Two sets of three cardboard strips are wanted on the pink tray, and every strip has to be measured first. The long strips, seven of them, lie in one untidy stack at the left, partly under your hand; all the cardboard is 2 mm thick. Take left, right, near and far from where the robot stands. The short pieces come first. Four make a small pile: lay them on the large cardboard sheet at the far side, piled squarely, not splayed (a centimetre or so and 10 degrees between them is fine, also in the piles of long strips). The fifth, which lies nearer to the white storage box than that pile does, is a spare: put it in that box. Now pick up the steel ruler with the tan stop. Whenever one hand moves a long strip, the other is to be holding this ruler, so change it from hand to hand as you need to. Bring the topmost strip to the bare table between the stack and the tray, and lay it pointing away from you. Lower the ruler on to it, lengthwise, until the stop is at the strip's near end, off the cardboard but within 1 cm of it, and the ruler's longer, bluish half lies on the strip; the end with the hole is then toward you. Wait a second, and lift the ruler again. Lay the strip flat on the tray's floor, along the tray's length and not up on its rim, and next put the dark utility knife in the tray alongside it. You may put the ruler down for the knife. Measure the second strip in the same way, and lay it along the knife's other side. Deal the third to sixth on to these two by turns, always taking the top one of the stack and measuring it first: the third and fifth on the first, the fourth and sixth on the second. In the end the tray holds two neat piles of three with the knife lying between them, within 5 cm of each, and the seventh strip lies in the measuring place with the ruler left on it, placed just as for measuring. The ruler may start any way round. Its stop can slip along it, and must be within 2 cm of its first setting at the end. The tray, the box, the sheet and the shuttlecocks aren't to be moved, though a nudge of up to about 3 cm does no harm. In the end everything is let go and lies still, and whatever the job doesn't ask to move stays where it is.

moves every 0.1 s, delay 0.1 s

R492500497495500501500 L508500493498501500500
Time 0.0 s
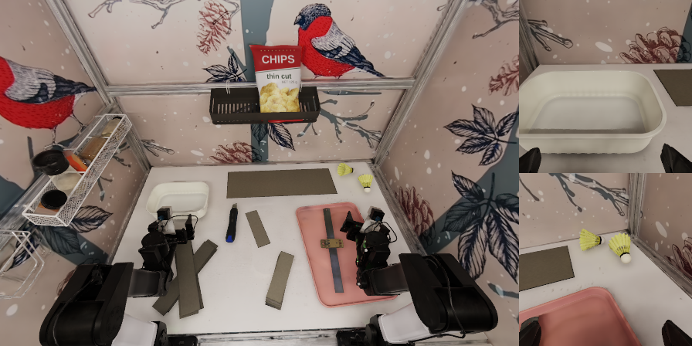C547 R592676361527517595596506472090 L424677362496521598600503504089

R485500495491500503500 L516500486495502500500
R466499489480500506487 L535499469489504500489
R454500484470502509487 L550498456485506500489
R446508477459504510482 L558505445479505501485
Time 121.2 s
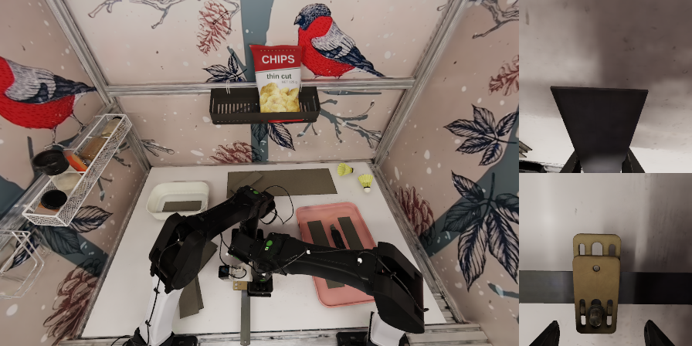C547 R495687308481598504497495600062 L487690329491596474599510503027

R504511495497501496500
R503507496498501497500
R502503498
R502502499
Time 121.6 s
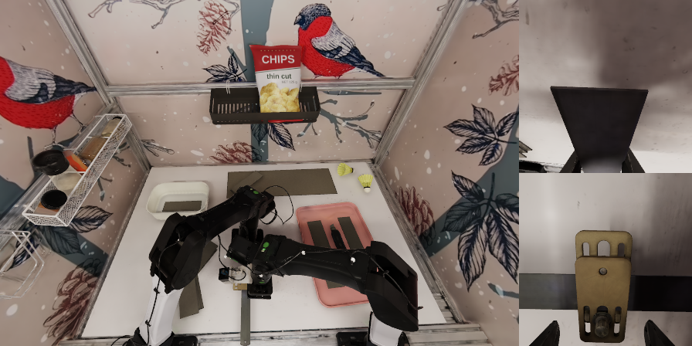C547 R496690307484599502498497600062 L487690329491596474599510503027

hold
hold
hold
R501501500500500500486
R501500500500500500486
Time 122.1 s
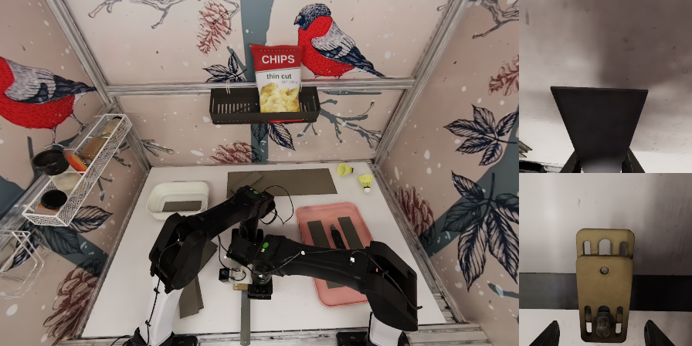C547 R496690307485599502498498600059 L487690329491596474599510503027

R501500500500500500463
R501501500500500500470
R501501500500500500484
R501501499500500500487
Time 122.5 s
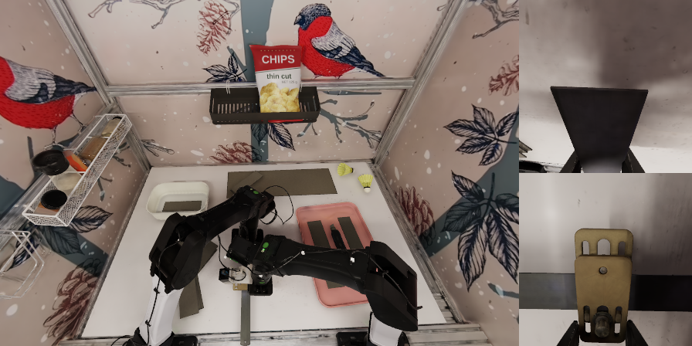C547 R496690307485599502498497600032 L487690329491596474599510503027

R501500499500500500487
R501501500500500500487
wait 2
L500500500500500500524
L500499500500500500524
L500499500500500499516
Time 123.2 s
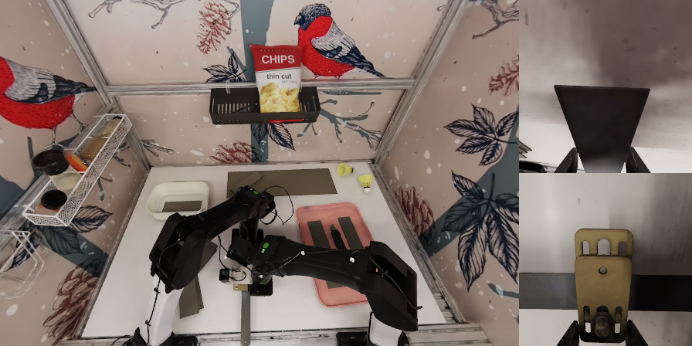C547 R497690306485599502498498600032 L487691329491596473599510503041

R498497501
R498497501
R498497501
R498497501 L500492503501500500505
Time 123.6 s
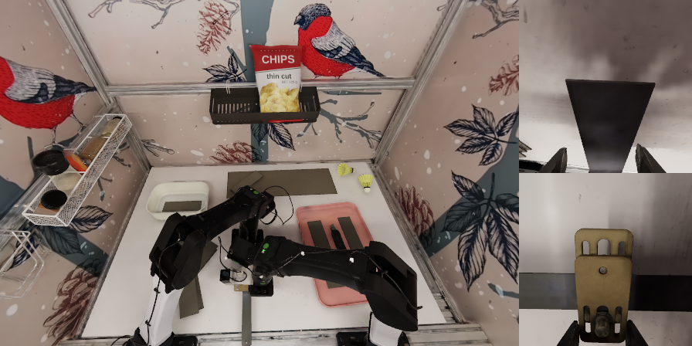C547 R497691306485599502498498600032 L487691329491596473599510503049

R498497501 L500484504501500500505
R498497501 L499479505500500500507
R498497501 L497478505500500500505
R502497499 L472487500503497501506
